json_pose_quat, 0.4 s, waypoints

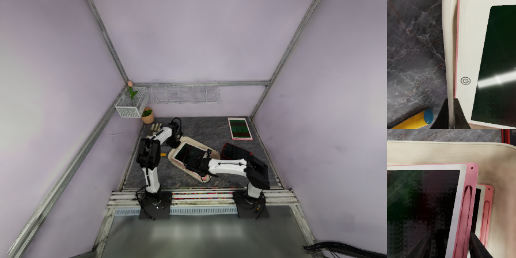R 216 -17 85, 61 -14 -78, -38 -92 -13, 46. L 354 210 58, -1 -5 -100, -53 -84 4, 3. Camera -110 62 879, 63 -1 -78, -1 -100 0
{"right": {"position": [0.216, -0.017, 0.085], "rotation": [0.002, 0.920, -0.205, 0.334], "gripper": 0.046}, "left": {"position": [0.354, 0.210, 0.058], "rotation": [0.024, 0.960, -0.278, 0.001], "gripper": 0.003}}

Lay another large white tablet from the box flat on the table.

{"right": {"position": [0.243, 0.016, 0.115], "rotation": [-0.053, 0.879, -0.342, 0.328], "gripper": 0.044}, "left": {"position": [0.334, 0.207, 0.035], "rotation": [0.033, 0.955, -0.289, -0.049], "gripper": 0.000}}
